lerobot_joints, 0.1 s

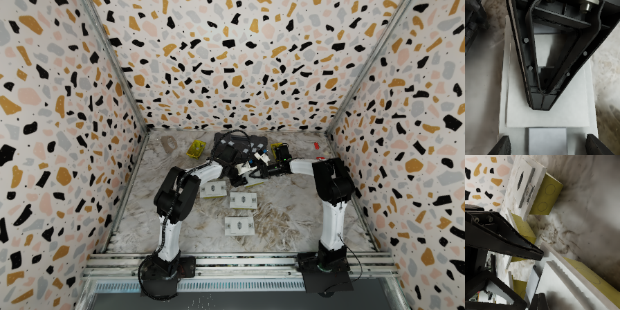R joints 14 124 73 -11 -65 10, 386 -48 62, -3 93 -38, 37 -34 -87, 0. L joints -32 116 78 -21 26 37, 372 -9 61, 16 -61 -78, -97 -26 0, 56. Camera -114 93 882, 61 -5 -79, -4 -100 3
{"right_j1.pos": 14.3, "right_j2.pos": 123.8, "right_j3.pos": 73.0, "right_j4.pos": -10.6, "right_j5.pos": -64.9, "right_j6.pos": 10.2, "right_grip.pos": 0, "left_j1.pos": -31.9, "left_j2.pos": 116.4, "left_j3.pos": 78.0, "left_j4.pos": -21.1, "left_j5.pos": 25.7, "left_j6.pos": 36.5, "left_grip.pos": 59}

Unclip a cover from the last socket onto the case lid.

{"right_j1.pos": 14.3, "right_j2.pos": 125.2, "right_j3.pos": 72.0, "right_j4.pos": -13.2, "right_j5.pos": -60.4, "right_j6.pos": 10.1, "right_grip.pos": 0, "left_j1.pos": -31.9, "left_j2.pos": 117.7, "left_j3.pos": 77.8, "left_j4.pos": -21.0, "left_j5.pos": 25.7, "left_j6.pos": 36.5, "left_grip.pos": 21}
